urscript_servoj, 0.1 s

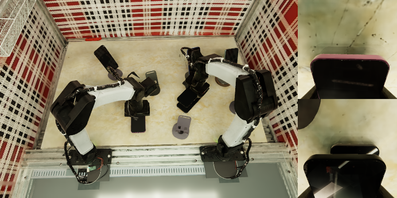R joints 18 101 69 -55 0 62, 308 -206 53, 5 1 -100, -70 -71 -5, 71. L joints -48 101 63 -53 0 -49, 196 83 31, -3 0 -100, 1 -100 0, 71. Camera -143 24 829, 47 0 -88, -2 -100 -2
servoj([0.3085, 1.7603, 1.1982, -0.9559, 0.0057, 1.0856]) # right
rq_move(61) # right
servoj([-0.8418, 1.7553, 1.0999, -0.9314, 0.0040, -0.8618]) # left
rq_move(61) # left

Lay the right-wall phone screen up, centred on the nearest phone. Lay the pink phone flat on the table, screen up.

servoj([0.3166, 1.7701, 1.2021, -1.0112, 0.0020, 1.1006]) # right
rq_move(172) # right
servoj([-0.8500, 1.7452, 1.1136, -0.9505, -0.0132, -0.8640]) # left
rq_move(172) # left
